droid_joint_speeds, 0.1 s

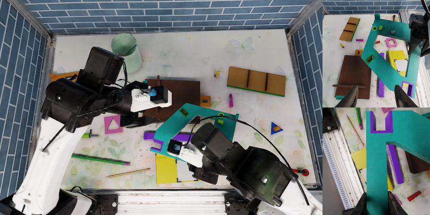R joints 51 80 89 -79 -11 -19, 163 -59 261, 7 39 -92, 95 -31 -6, 28. L joints -25 103 122 -84 42 55, 287 41 344, -2 -74 -68, -100 1 1, 55. Camera 154 18 868, 26 2 -97, -1 -100 -2

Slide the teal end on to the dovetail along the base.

[0.14, 0.08, 0.16, -0.01, -0.09, -0.24, 1.00, -0.20, -0.14, -0.36, 0.39, -0.31, 0.02, 0.41]
